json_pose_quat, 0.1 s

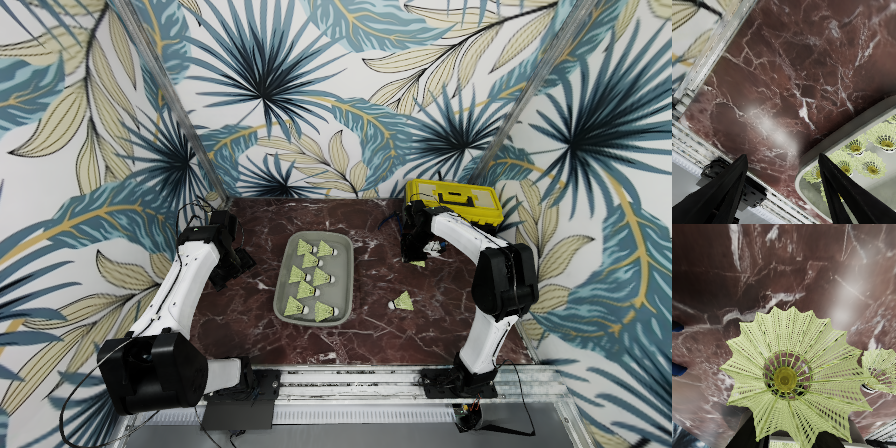R 371 -211 75, 2 10 -99, -100 -5 -3, 24. L 261 344 159, 12 11 -99, 70 -72 0, 74. Camera -43 58 798, 62 -2 -78, -1 -100 2
{"right": {"position": [0.371, -0.211, 0.075], "rotation": [0.043, -0.723, 0.689, 0.027], "gripper": 0.024}, "left": {"position": [0.261, 0.344, 0.159], "rotation": [0.030, -0.923, -0.376, -0.076], "gripper": 0.074}}

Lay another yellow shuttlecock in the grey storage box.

{"right": {"position": [0.368, -0.204, 0.100], "rotation": [0.031, -0.808, 0.589, 0.004], "gripper": 0.012}, "left": {"rotation": [0.031, -0.923, -0.376, -0.076]}}
